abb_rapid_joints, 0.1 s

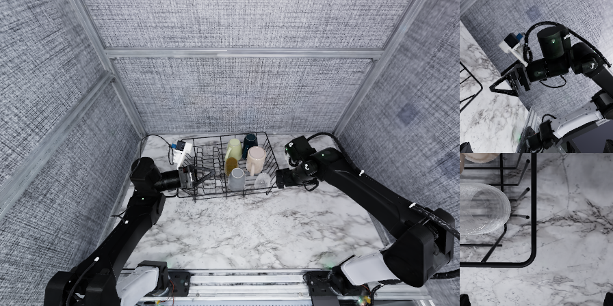R joints 25 89 77 -59 5 17, 314 -169 171, 32 4 -95, 13 -99 0, 95. L joints -3 66 36 32 74 -58, 264 126 310, 23 -97 1, -56 -13 82, 95. Camera -61 65 795, 64 0 -77, 0 -100 0
T_ROB_R: MoveAbsJ [25.1,89.3,76.6,-59.4,4.9,16.7], vmax, fine, tool0;
T_ROB_R: g_MoveTo 94.6;
T_ROB_L: MoveAbsJ [-2.6,66.3,36.5,32.5,73.5,-58.2], vmax, fine, tool0;
T_ROB_L: g_MoveTo 94.7;

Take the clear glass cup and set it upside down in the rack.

T_ROB_R: MoveAbsJ [25.1,89.2,76.7,-60.0,4.6,16.4], vmax, fine, tool0;
T_ROB_R: g_MoveTo 94.8;
T_ROB_L: g_MoveTo 94.9;
